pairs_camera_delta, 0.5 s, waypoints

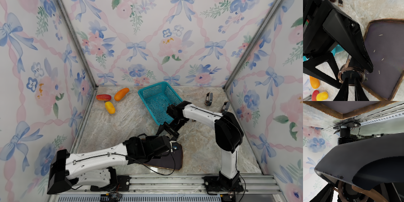R 51 211 725, -70 68 -21, 69 59 -41, 67. L 35 215 708, 33 3 94, 10 99 -7, 12. Camera 871, 2 -63 -77

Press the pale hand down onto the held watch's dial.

R: position x=+1 y=+0 z=+2 rotation rx=+0.1 ry=+1.0 rz=-0.1 grip=-5 | L: position x=+2 y=-2 z=-1 rotation rx=+0.6 ry=+0.8 rz=-0.2 grip=+1
